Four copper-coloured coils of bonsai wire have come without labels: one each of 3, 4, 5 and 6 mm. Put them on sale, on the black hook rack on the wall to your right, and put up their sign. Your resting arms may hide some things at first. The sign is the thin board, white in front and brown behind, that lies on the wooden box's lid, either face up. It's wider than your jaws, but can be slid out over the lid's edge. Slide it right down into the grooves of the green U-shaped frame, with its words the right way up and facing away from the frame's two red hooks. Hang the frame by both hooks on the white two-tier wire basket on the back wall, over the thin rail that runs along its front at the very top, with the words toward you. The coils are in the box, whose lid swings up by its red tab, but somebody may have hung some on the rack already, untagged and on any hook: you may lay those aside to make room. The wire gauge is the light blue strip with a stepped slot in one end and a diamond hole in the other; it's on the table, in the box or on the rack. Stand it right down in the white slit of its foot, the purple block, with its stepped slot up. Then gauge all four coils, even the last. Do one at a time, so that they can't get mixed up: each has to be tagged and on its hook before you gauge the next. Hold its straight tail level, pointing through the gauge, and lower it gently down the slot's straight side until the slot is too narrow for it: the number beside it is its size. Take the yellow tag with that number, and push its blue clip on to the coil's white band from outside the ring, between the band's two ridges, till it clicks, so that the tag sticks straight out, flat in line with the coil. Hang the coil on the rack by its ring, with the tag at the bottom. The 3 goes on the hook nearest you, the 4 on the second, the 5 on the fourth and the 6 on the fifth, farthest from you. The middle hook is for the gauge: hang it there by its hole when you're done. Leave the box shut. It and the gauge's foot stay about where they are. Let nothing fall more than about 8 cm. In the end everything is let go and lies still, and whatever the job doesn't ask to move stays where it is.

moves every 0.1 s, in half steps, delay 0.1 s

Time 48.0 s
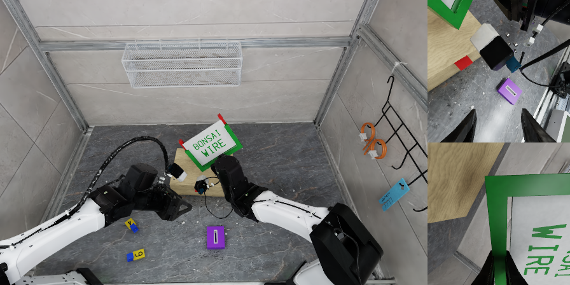C550 R505671379484533593450416521015 L478681338567569529564467431055

R485446567515512532490 L492508532515464507500
R486444566515512532490 L491506537516462505500
R484442569515512535490 L493506538519460505500
R483438583517516536490 L495510535519458505500
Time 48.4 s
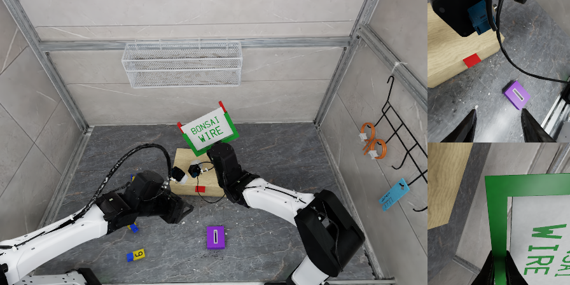C550 R502666390485528595460410520015 L478684339559571539573473438055

R491448567515514532490 L492508532516462505500
R492448565515514532490 L493508538516460505500
R492446568515516532490 L493514541516458505500
R490438584517518536490 L495522539517456508500
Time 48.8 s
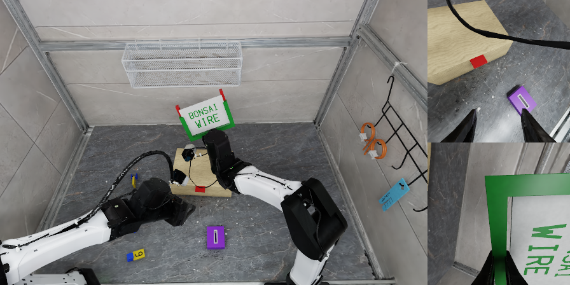C550 R498660400488522597472406518015 L479686340552570549581478445055

R496450566514516531490 L491518534515462507500
R500454564512516530490 L491512537515460507500
R499456566512516530490 L492512539518458506500
R494450579512518533490 L495516539519454508500
